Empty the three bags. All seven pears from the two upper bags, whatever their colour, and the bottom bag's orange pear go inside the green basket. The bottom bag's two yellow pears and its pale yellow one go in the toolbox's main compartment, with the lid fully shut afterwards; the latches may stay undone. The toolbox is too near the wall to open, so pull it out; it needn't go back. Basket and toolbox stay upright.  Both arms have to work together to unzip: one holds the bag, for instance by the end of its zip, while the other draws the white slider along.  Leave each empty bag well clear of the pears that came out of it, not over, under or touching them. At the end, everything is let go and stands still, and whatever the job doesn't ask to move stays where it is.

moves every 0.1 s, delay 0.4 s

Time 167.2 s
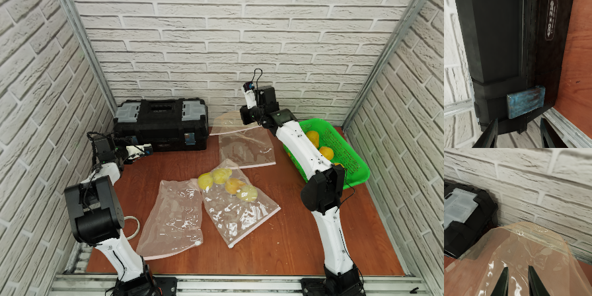C552 R521665427463553577590500543021 L405691403503548587504587451044

L492498500503495503500
L493498500503496503500
L494498500502496502500
L496498500501497501500
L498498500
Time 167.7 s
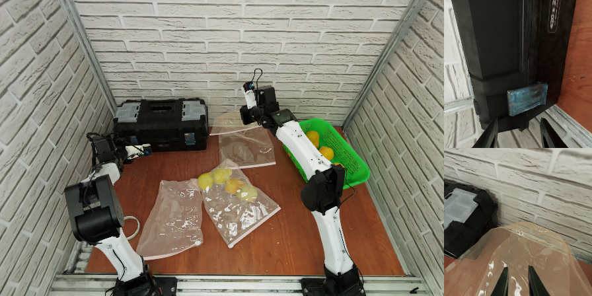C552 R521665427463553577590500543021 L403691404500547588502588453044

hold
hold
L502499499
L502499500
L502498500
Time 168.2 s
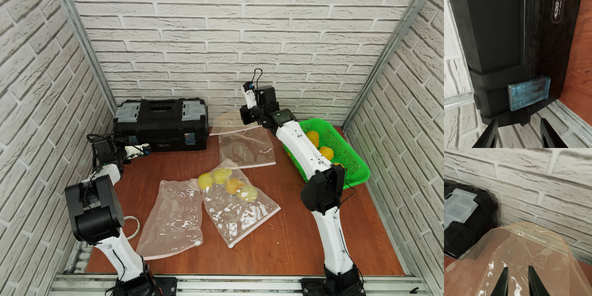C552 R521665427463552577590500543021 L401691404496546589501589454044

L502498500
L502498500
L502498500
L501498500
R503514494497500498500 L500500506
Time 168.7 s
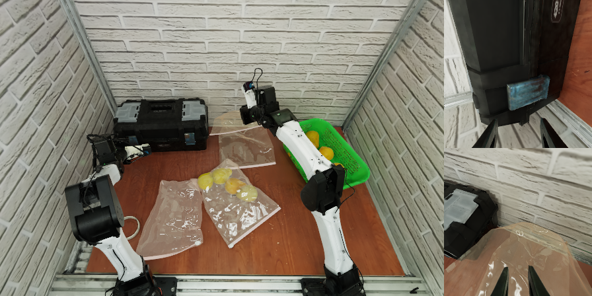C552 R521665427463552577590500543021 L401692404496546589502589454044

R506529489495500497500 L500501512
R507535486493500497500 L499502516
R508531484494500497500 L497504520
R507519485497500498500 L498507522
R507510485499500499500 L498507520
R507511486499500499500 L498510514
R508516486498500499500 L498513508
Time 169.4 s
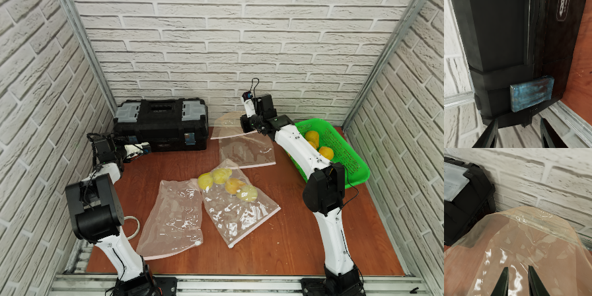C552 R523679424466561571590500543021 L401691406496545589502589455044

R508517486498500498500 L498514505
R509522486497500498500 L498517505
R509524487497500498500 L498520505
R508514490 L499519504
R508515491498500498500 L499517502
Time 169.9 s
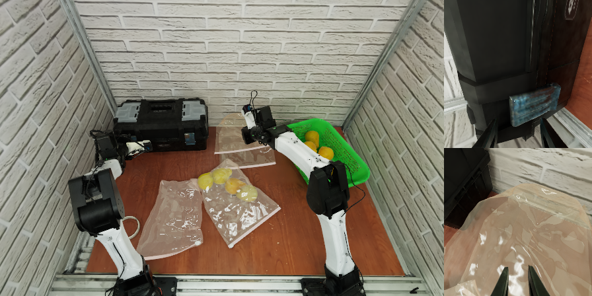C552 R525692418468568566590500543021 L401694410496546589503589454044

R510517493498500498500 L499512502
R513523493497500498500 L499508502
R516533491495500497500 L500509502
R513525493496499497500 L500509501
R508516495498499498500 L500509501
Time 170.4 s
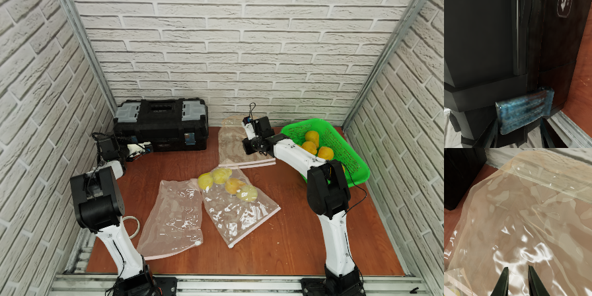C552 R527704413471574561590500543021 L400697411496546589503589455044

R503511496 L500508496
R502511495498498498500 L501506491498500500500
R503511494498498498500 L501508486497500500500
R503511494498498498500 L502510482494501499500
R503495494500498499500 L503514479492501499500
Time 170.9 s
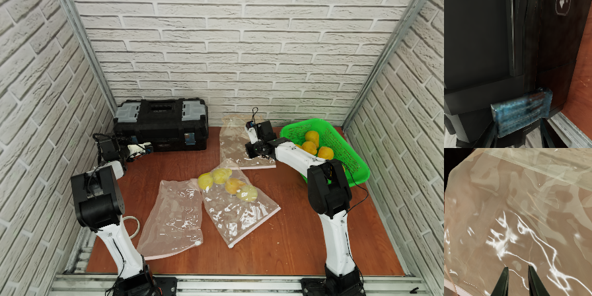C552 R531710412473576559591500541021 L400698411495545589502589455044

R502476496502499501500 L505519479490502498500
R501462499504499502500 L504521480490502498500
R503449495506500503500 L504525479489502498500
R506437492507500504500 L504530477487502498500
R506441492507500504500 L504532477486502498500
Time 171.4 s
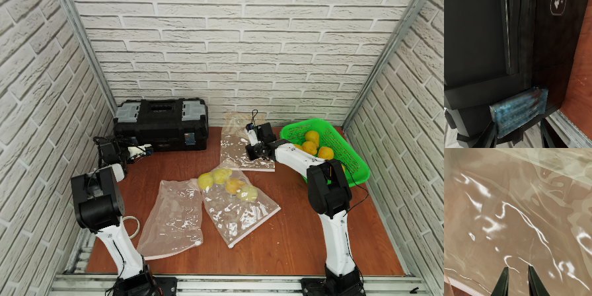C552 R531712411473577558590499543021 L400699409494543590502590457044

R511449483505500502500 L504530480487502498500
R516461475 L503525483488501498500
R517472472 L501515488492501499500
R519469471 L500507492495501500500
R520466469 L499505494496501501500
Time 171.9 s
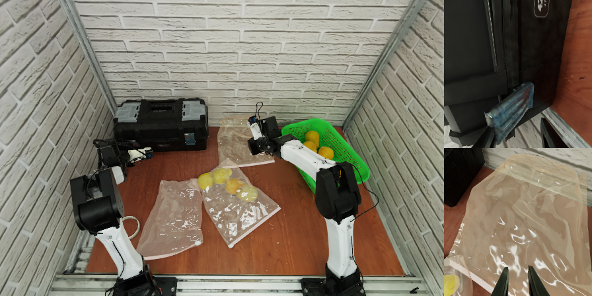C552 R532697410471572563590499543021 L401702406495547588502588453044

R519467469 L499504494497501501500
R513474478 L502491493
R506483488 L504477493
R503494493 L514464493
R502498493 L523453496
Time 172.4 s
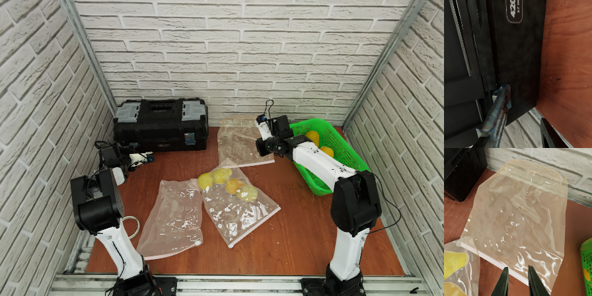C552 R539688400471572563590499543021 L402707403496553585503585447045

R502497494 L523456499504500501500
R502496495 L532468503504500500500
R501495496 L536480505504498499500
R501493497 L541486505503498499500
R501493498 L544486505504497499500
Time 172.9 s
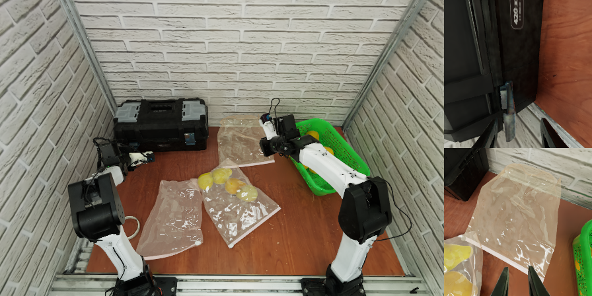C552 R541684397471571564590499543021 L405700400496556583502583444045

R501495499 L541480506507496499500
L539476507508495499500
L538474508509495499500
R500502500 L538472510510495499500
L538472510511495499500
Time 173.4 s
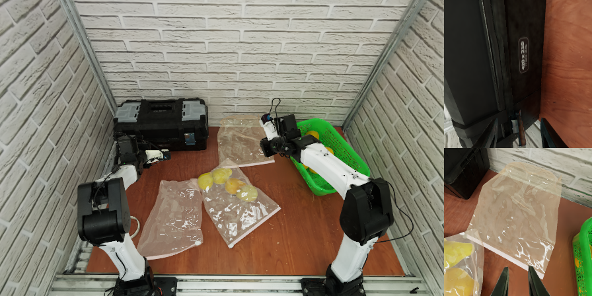C552 R541682396471572563590499543021 L422699401499557582500582443045

L539472510511495499500
L539472511511495498500
L536473511511495498500
L524474512510495497500
L520474514510495497500
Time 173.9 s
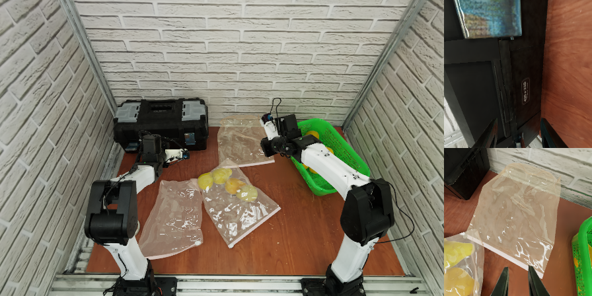C552 R541682396471572563590499543021 L440698402498555583498583445044

L518475515510496497500
L519477515509496497500
L518480513508497497500
L517480513508497497500
L513481512508497497500
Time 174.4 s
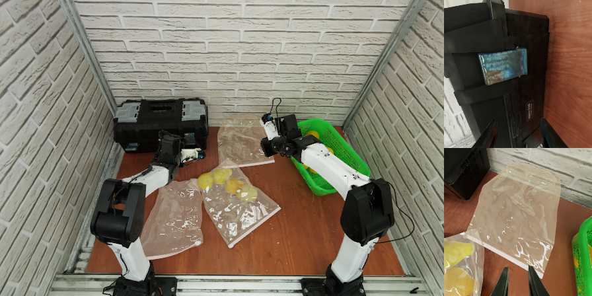C552 R541682396471572563590499543021 L454695402498552585498585447044

L512481512507497497500
L512481512507498497500
L513481512507498497500
L512482511507498497500
L510484510506498497500
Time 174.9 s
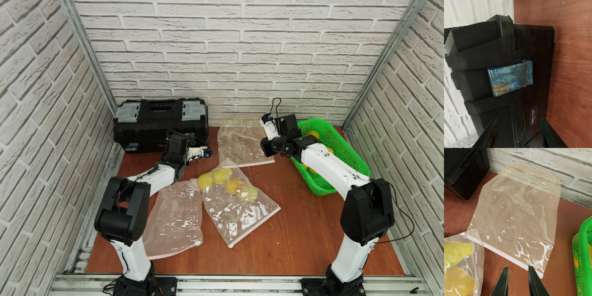C552 R541682396471572563590499543021 L459695403496551586498586449044

L507484509506498497500
L505483510506498496500
L504483510506498496500
L505483510506498496500
L505484509506498497500
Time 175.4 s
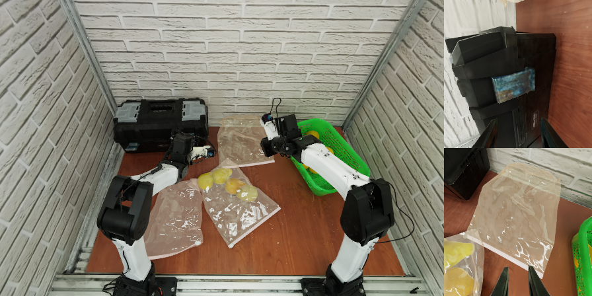C552 R541682396471572563590499543021 L462694404496550587498587450044

L504486508505499497500
L503491505504499498500
L501495503
L500498502
hold
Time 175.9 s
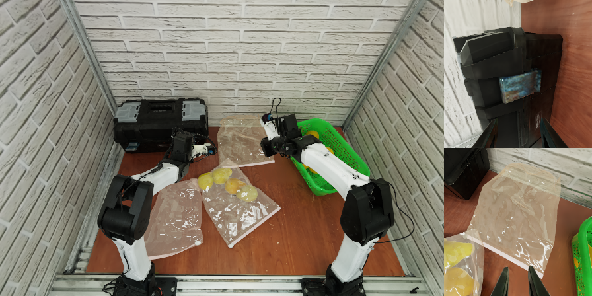C552 R541682396471572563590499543021 L463692405496548588500588452044

hold
hold
hold
R495506488500492500500 L501502509
R490511475499484499500 L502506518
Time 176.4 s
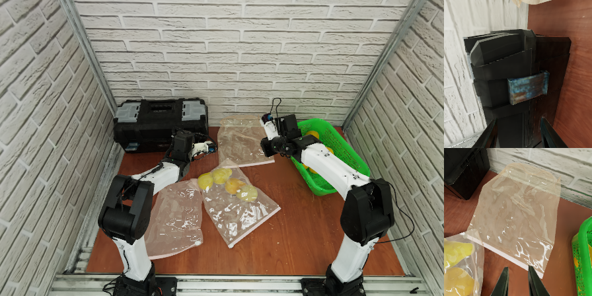C552 R541682396471572563590499543021 L463690406495546589502589455044

R486513464499478498500 L502509526
R483504461501475499500 L501512527
R481496462504473500500 L500514517
R478496461504472500500 L498516508
R476500459503471500500 L496518501
R475504457502470499500 L495521499
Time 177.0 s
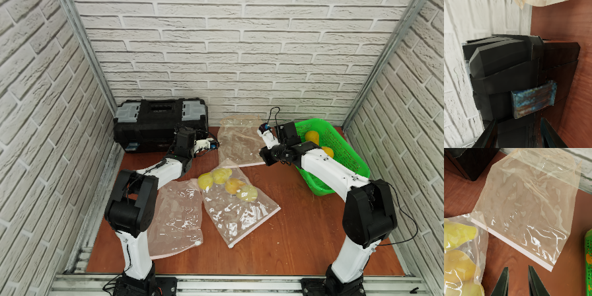C552 R540690388465576555584499554021 L465692412495545589502589455044

R477505456502470499500 L495519498
R478505455502471499500 L495519497
R479506454501471499500 L495519496496501502500
R480507453500471499500 L494519495496501502500
R481508452499471499500 L494519494496501502500
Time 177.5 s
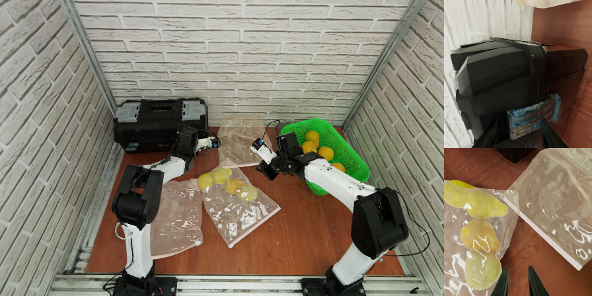C552 R535694374451576542563497578021 L466694417496543590503590457044

R482510450498471499500 L495517495496501502500
R482509449498471499500 L497511492496501501500
R483509448498471498500 L499509488496501501500
R484510448498471498500 L499510484494501501500
R485510448497471498500 L499512479493501501500
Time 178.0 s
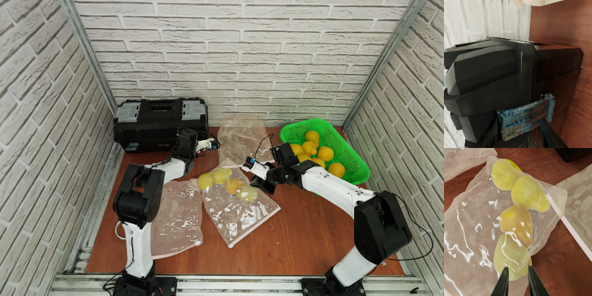C552 R528700360442578525534495594021 L465697416496543590503590457045

R486512448497471498500 L499518476490500502500
R487513448496471498500 L499523474488500502500
R488517447495472497500 L500529474487500502500
R489519446494472496500 L500535472485500501500
R490522446493472495500 L500533475486499501500
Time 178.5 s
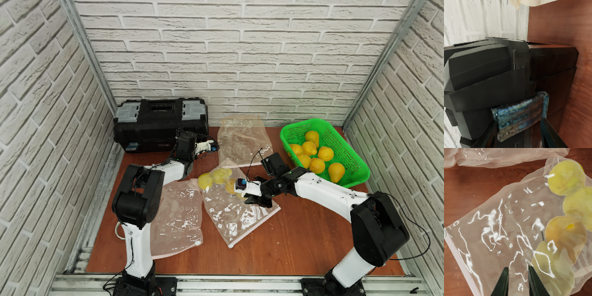C552 R521704344440580505500493600021 L465698415497542591503591458045

R491521446493472495500 L499530479487499502500
R492520447493473495500 L500520485490499501500
R492518448494473495500 L501509491494499500500
R496511461494481496500 L500492492496499499500
R500505475494488497500 L498478491
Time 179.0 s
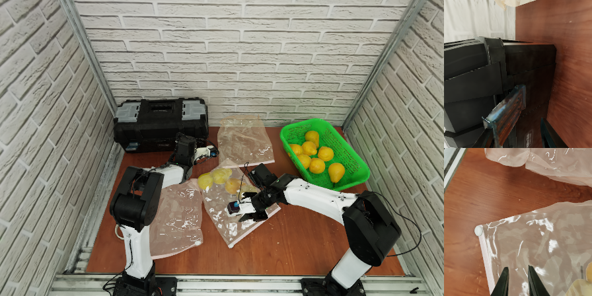C552 R515710328444582485466493594021 L465703409497548588502588452045

R502499487495495498500 L496462490498497497500
R502497491495497499500 L496446491500496493500
R502497491495498499500 L498446496503496493500
R502497491494499498500 L500454499503492488500
R501498492495499498500 L501468497500488484500
